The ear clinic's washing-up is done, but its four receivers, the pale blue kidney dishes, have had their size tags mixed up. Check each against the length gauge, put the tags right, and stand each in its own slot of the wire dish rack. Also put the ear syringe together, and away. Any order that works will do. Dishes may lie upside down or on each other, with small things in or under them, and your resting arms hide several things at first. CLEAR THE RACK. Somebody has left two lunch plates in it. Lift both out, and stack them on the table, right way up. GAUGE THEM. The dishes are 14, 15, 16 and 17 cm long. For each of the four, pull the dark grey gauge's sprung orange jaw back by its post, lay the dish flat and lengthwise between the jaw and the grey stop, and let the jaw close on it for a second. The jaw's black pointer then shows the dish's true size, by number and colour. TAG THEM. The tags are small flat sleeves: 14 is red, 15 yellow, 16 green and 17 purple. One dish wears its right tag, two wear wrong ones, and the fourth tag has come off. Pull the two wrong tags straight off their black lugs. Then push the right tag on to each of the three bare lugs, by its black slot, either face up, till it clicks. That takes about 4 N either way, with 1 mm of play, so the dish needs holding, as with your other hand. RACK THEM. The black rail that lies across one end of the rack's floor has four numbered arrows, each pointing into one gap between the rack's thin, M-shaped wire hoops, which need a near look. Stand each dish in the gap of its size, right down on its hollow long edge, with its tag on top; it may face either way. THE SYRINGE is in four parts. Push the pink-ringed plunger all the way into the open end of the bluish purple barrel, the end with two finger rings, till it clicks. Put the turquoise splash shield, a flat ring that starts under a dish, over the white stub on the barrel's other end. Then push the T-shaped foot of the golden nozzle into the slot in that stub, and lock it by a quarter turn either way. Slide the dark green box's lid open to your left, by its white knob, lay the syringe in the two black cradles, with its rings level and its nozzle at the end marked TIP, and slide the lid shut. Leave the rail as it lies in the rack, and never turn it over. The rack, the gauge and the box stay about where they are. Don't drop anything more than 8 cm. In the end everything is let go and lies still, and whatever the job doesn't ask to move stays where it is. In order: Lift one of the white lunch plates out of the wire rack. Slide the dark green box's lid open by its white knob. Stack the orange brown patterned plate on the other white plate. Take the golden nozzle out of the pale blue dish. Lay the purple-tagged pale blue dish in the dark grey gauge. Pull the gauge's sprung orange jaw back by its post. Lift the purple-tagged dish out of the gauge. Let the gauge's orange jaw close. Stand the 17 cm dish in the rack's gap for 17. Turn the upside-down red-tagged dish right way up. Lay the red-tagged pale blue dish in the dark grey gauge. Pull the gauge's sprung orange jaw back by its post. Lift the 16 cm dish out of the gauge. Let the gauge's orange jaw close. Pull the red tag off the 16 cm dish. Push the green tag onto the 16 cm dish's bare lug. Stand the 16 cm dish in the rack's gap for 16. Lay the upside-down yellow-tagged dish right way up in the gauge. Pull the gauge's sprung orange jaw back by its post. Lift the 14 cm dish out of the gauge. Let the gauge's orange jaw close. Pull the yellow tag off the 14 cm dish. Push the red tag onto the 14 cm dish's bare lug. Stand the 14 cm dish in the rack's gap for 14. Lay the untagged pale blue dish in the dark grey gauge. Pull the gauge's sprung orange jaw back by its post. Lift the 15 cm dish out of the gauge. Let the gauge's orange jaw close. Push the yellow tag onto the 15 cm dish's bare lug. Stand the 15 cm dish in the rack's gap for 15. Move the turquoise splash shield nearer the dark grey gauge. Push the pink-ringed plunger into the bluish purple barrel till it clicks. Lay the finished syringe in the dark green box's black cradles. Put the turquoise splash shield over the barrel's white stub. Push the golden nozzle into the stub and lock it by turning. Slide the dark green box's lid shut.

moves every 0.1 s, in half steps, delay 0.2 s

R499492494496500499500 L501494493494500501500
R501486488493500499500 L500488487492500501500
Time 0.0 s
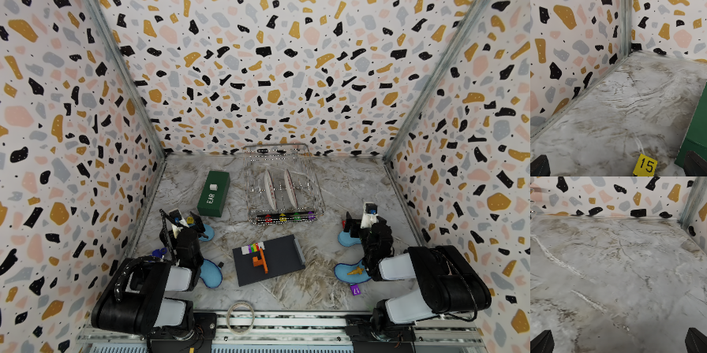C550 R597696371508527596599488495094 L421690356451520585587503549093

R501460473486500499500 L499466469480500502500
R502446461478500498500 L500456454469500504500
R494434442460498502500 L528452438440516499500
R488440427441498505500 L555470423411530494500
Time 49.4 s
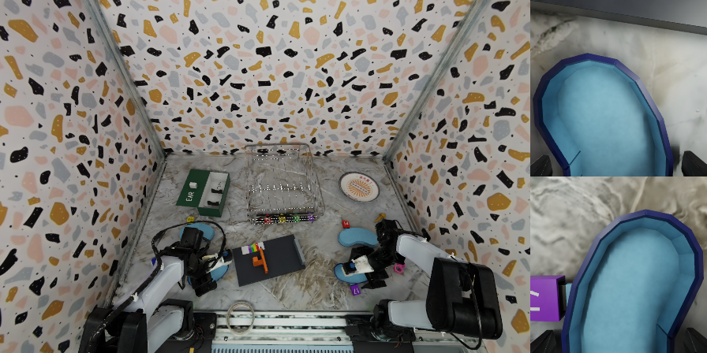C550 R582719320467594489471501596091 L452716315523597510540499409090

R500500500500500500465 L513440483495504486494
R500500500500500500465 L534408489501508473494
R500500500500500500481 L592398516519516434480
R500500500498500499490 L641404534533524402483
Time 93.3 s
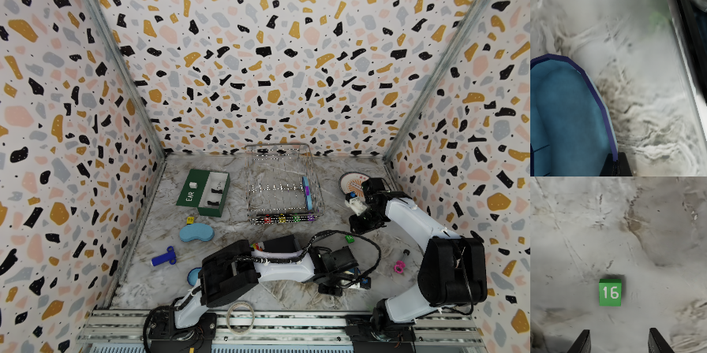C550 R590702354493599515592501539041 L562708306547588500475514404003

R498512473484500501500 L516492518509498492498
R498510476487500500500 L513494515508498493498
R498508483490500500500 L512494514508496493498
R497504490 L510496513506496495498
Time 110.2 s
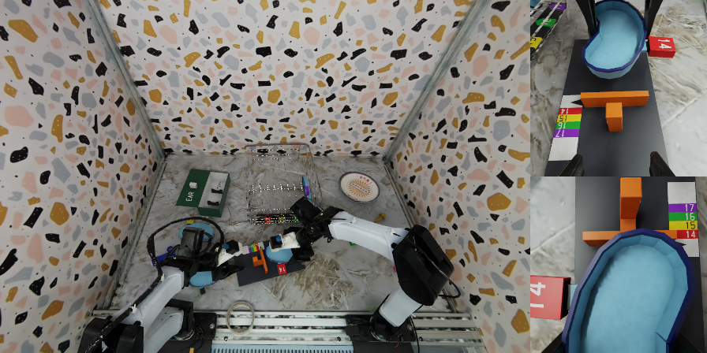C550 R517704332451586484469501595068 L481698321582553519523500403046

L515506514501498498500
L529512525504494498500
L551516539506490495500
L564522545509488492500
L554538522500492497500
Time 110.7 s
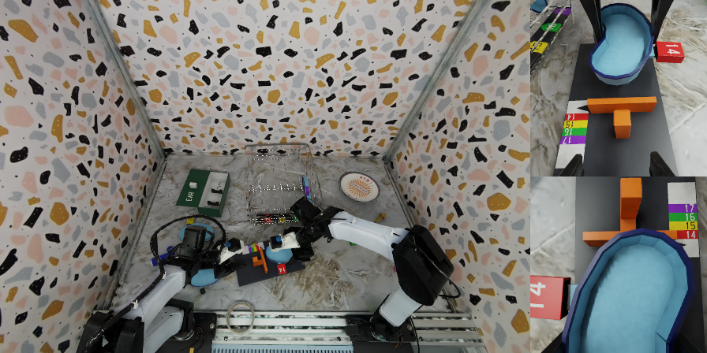C550 R517704332451586484469501595068 L483698323583552521523502403046

L542546502494498501500
L522530494
L509520492
L499514492
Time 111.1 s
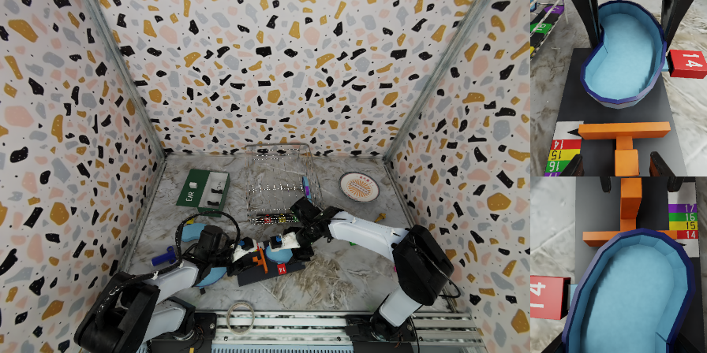C550 R517704332451586484469501595068 L492704326583553520523501403046

L499514489
L498516486
L497518485
L498516486
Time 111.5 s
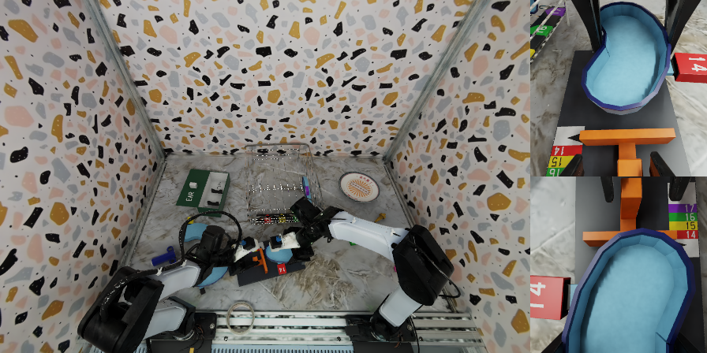C550 R517704332451586484469501595068 L493704327583552521524502403046

L499510492
L501504496499500502462
L501502498499500502462
L500500500500500500481
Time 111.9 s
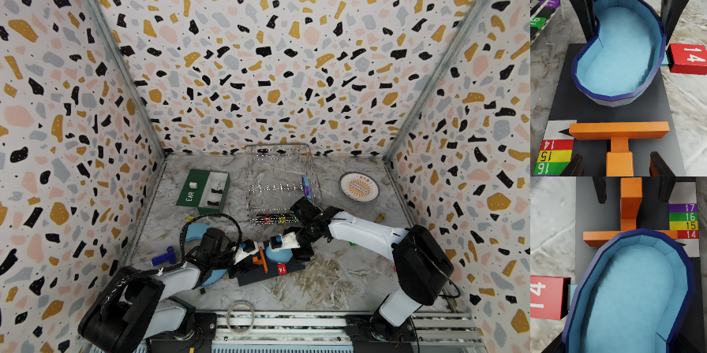C550 R517704332451586484469501595068 L493706325583553520524500403046

L499500504502498501493
L499500504502498501493
L499500504502498501493
R490502497 L484502495499500502490
R478504496498498499490 L467504487499502502490
R459506494496498499490 L446506468496508502490
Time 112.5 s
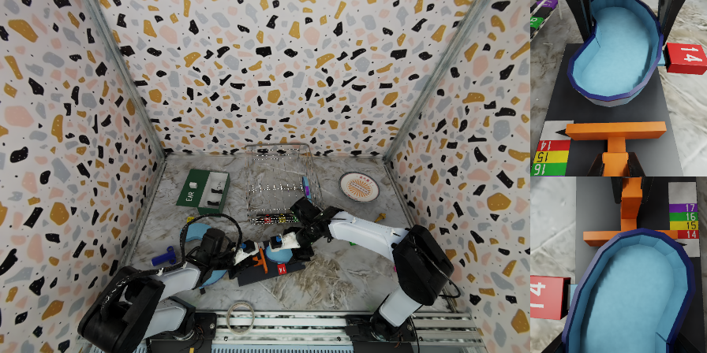C550 R517704332451586484469501595068 L493706325583553520523500403016

R442506490493496499490 L432508454494510501490
R443504491493496499490 L432504467496506502490
R452502493494498501490 L439502483499500502490
R474500495 L462502491
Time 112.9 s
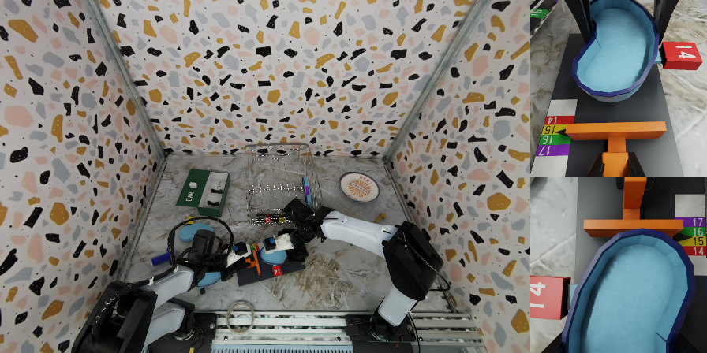C550 R511706331453586480466503594068 L486706323583553520523500403016

R488496496 L479500494
R490506500 L488500499
R489518504499500504490 L491500498
R485536506501500506490 L491500498
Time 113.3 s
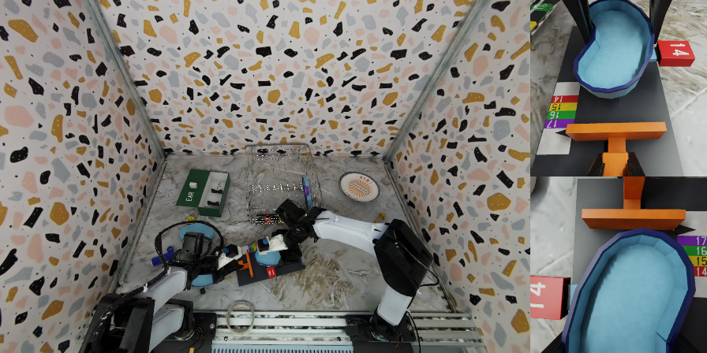C550 R508707330454586479465505594068 L480706322583552520523500403016

R485548506502500507490 L491500498
R494550498499500504490 L493500499
R502546491497500500490 L496500499
R501528493
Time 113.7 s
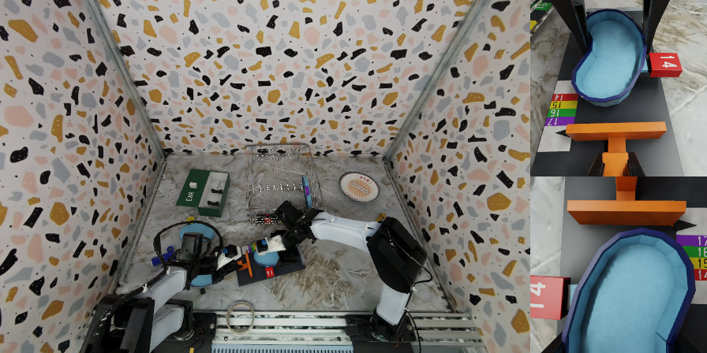C550 R507712331453586479465504594068 L480706321583552520523501403016

R499514494
R499512494
R501512493
R502510491
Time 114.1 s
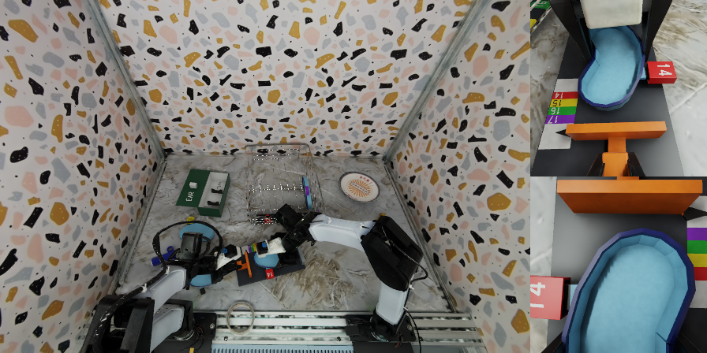C550 R507715331453586479465504594068 L479706321582553520523501403016

R502510491
R502512491497500500520
R503510490496500499520
R502508491496500499514
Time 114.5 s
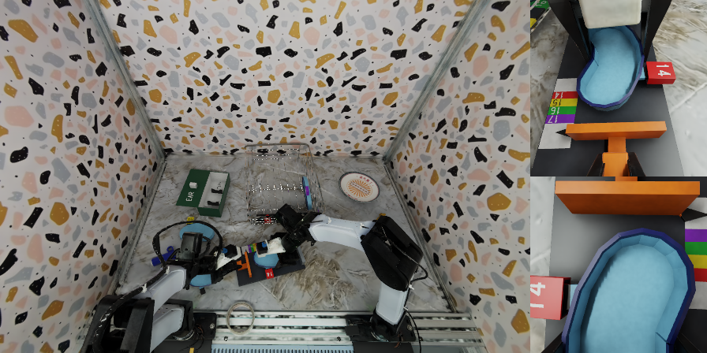C550 R506715331453586479465503594070 L479706321582553520523501403016

R505506496
R505506496
R505506496
R505506496 L515498509500496500490
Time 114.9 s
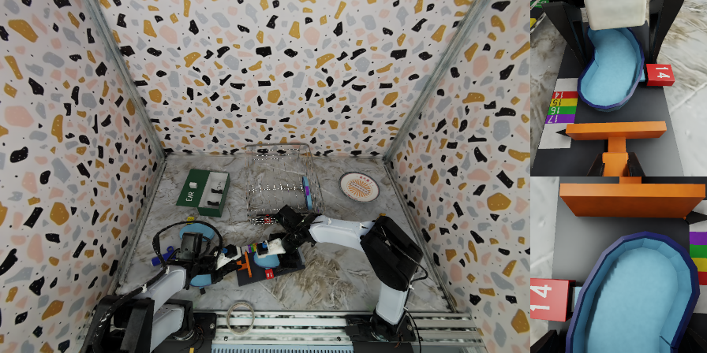C550 R506716330452585478465504594086 L479706321582553520523501403016

R505506496 L530496521501494498490
R505506496 L536498518501496498490
R505506496 L536500513500498497490
R505506496 L524500508500498497515
R505506496 L512500507501498496515
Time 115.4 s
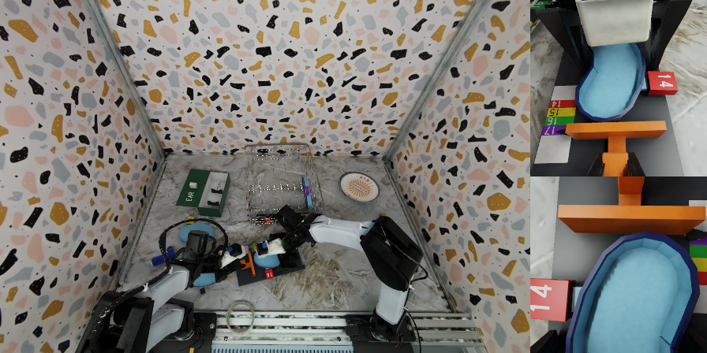C550 R506716330451585478465504594086 L483706322582555519523501403016

R505506496 L505500504502498497512
R505506496 L508496503506502495500
R505506496 L508494503509504495500
R505506496 L508492503511506496500
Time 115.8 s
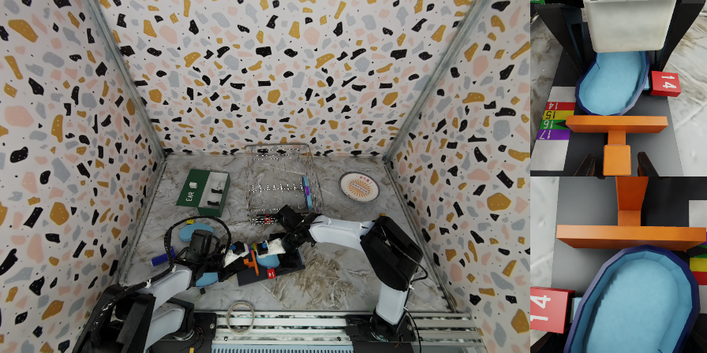C550 R506716330451585478465504594086 L484707323581556519526496403029

R504506498 L507494501510506497500
R504506498 L505496496508506496500
R504504498 L505498494505504496500
R504504498 L503500492
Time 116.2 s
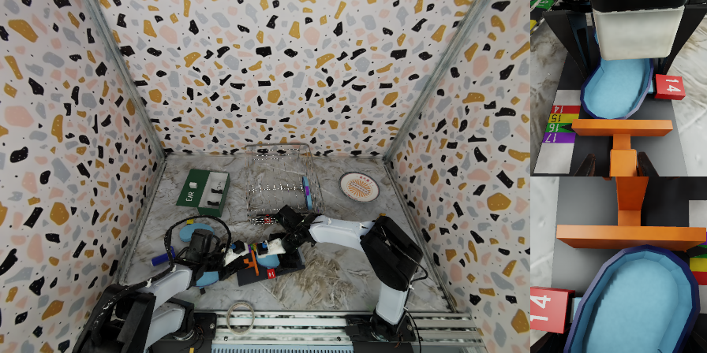C550 R506716330451585478465504594086 L485706324581555521526499403029

R503504500 L504498495
R503504500 L502496497
R503504500 L501496498
R503504500
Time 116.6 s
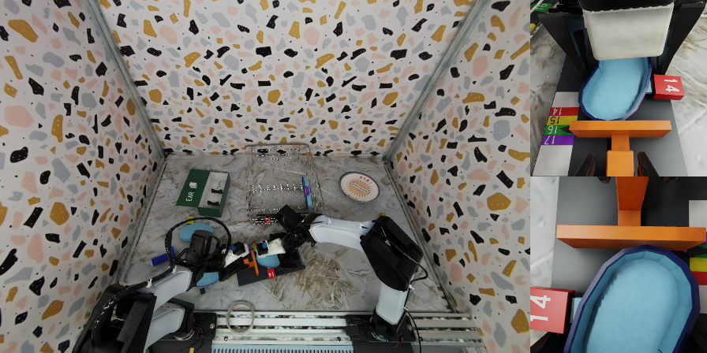C550 R506716330451585478465504594086 L485706324582554521525500403029

R503504500
R503504500
R503504500
R503504500
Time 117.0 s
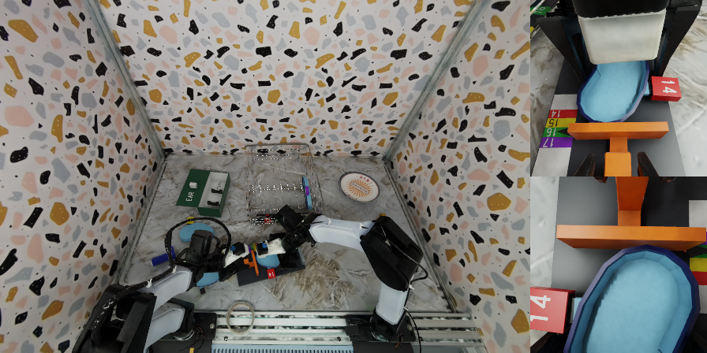C550 R506716330451585478465504594086 L485706323582553520524500403029

R503504500
R503504500
R503504500
R503504500
R503504500
R503504500
R503504500
R503504500
R503504500
R503504500
R503504500
R506502502502506497500
R509500505507510498500
R515500504507512498500
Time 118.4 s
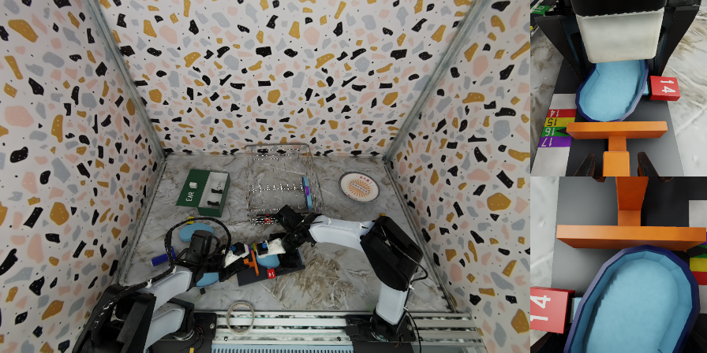C550 R506716330451585478465504594086 L485706323582553520524500403029

R519498505510512497500
R519496505506510495500
R519496505505508494500
R518496506505508494500
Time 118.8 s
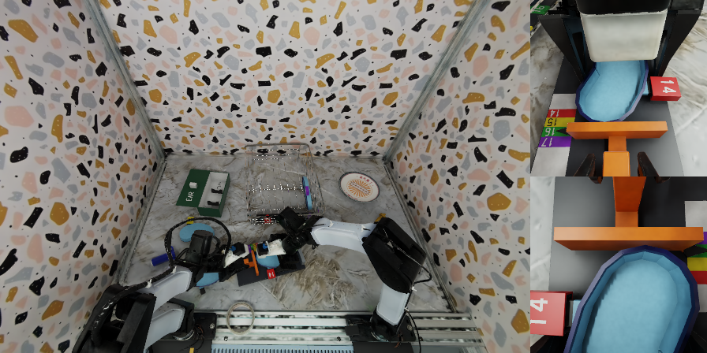C550 R506716330449584482468501595086 L485706323582553520524500403029

R518496506505506494500
R518496506505506494500
R518496506503506492500
R516496505502506494469 L502500501500500500478
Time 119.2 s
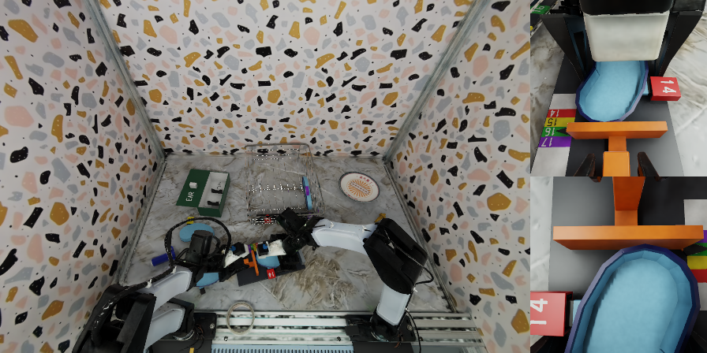C550 R506716330449584483469500595086 L485706323582553520524500403029

R512494504502504497469 L502500501500500500478
R504494501501500498483 L502500501500500500490
R503494500500498500488 L500500503500500500493
R504494498500498500488 L500500503500500500493
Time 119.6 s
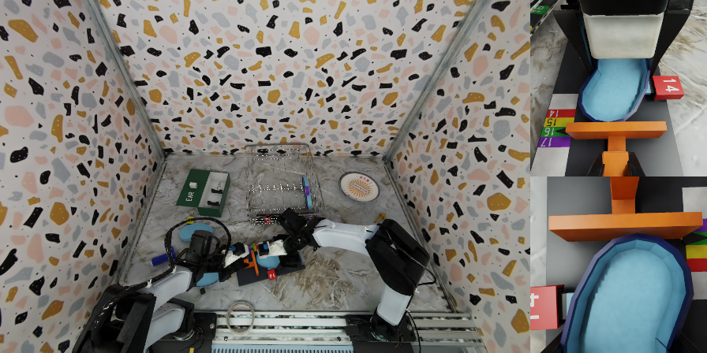C550 R508716331451586485471500596068 L485706323582553520524500403016

R502494497500498500488 L500500503500500500493
R503496500 L494500498
R503496500 L486502495499502502490
R503496500 L481500492
R502496501 L476500494500500500490
R499486502 L482500494
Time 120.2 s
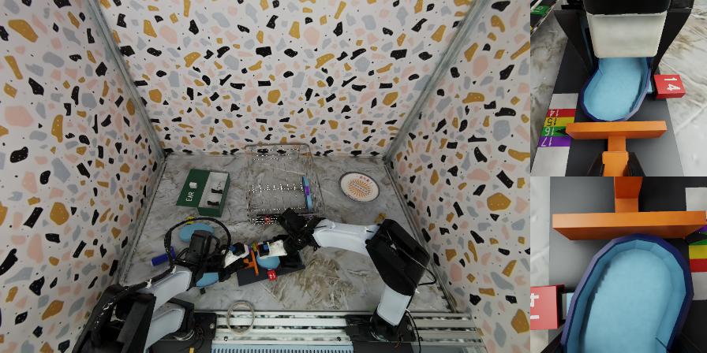C550 R508716330452586484470500595068 L485706323582553520523500403016

R496476502500504500490 L490500497
R498452499497504498490 L494500498
R500428500498504496490 L494500498
R524426511502500501490 L494500498
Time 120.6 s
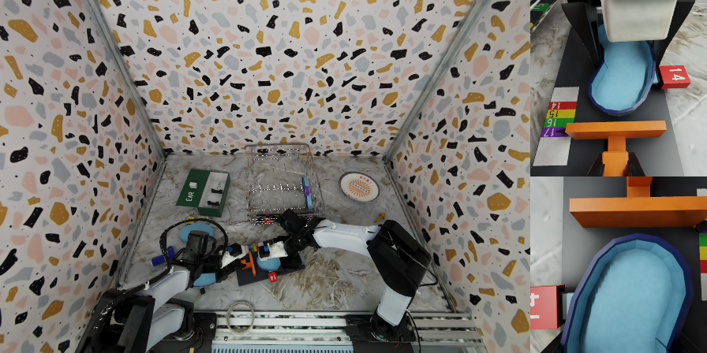C550 R509715328453586482468503595068 L483706322582553520523500403016

R547432521506494505490 L494500498
R547456531509492507490
R523470533513488515490
R491478528512502514490 L511498506
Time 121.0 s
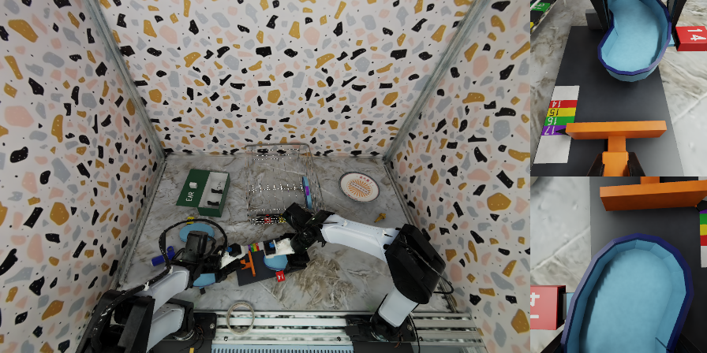C550 R517707327458589479471509595068 L482706322582553520523500403016

R475474529511522509490 L522496514501496498490
R477462536508562493490 L545492527502492497490
R487454543503598480490 L559486541504488495490
R492446542506622476490 L556492529502492497490
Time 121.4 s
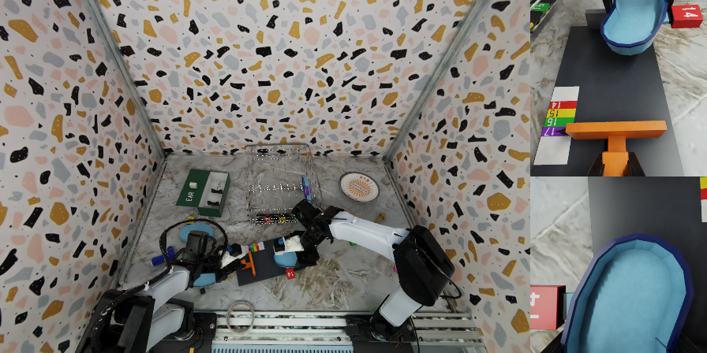C550 R525707329463591481478511597068 L483706323582554520523501403016

R493440548510636477490 L546498516498498499490
R489432553521638489490 L530498511498498499515
R485428555530638498490 L517500508498498499515
R481426554538634509490 L511500506500498500512
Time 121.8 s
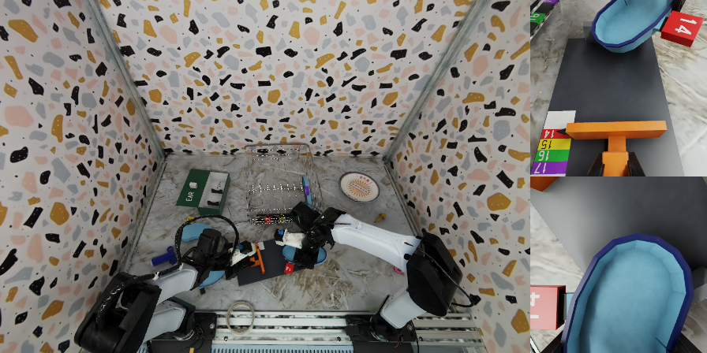C550 R533703329481598497534510593068 L491706324582553520523500403017

R477424556545632517490 L509498507
R474424556552628528490 L509496507
R471424556557624534490 L507496508
R457434545547584534490 L505498509
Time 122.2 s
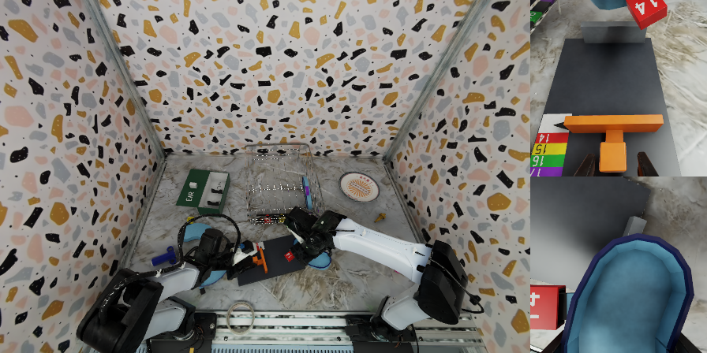C550 R540696330497598518583492556068 L492706324582554519523498403029

R441444537535546533490 L503498510
R436454534527520531490 L493492499499500502500
R437462532521508529490 L483484489496500502500
R439466533519502528490 L476458479488506503500
